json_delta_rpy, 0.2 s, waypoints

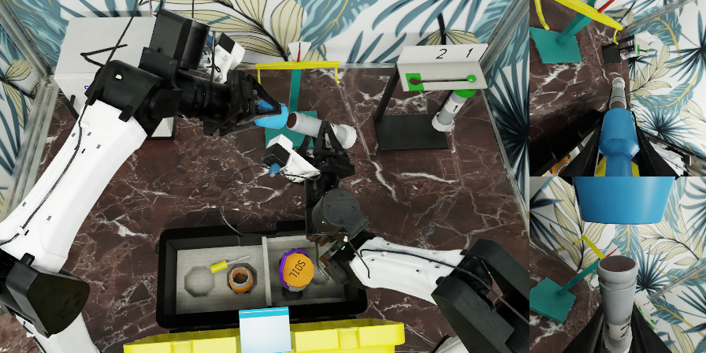R 395 -102 235, 99 -1 11, -10 -60 80, 32. L 381 -8 306, 19 -79 -59, -9 -61 79, 42. Camera -3 -2 843, 45 0 -89, -1 -100 0

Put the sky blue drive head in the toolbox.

{"right": {"position": {"x": -1.0, "y": 4.7, "z": 3.4}, "rotation": {"roll": 0.3, "pitch": -0.5, "yaw": 1.4}, "grip": 0.17}, "left": {"position": {"x": -3.2, "y": 4.4, "z": 7.2}, "rotation": {"roll": -0.1, "pitch": -0.3, "yaw": 0.2}, "grip": 0.21}}
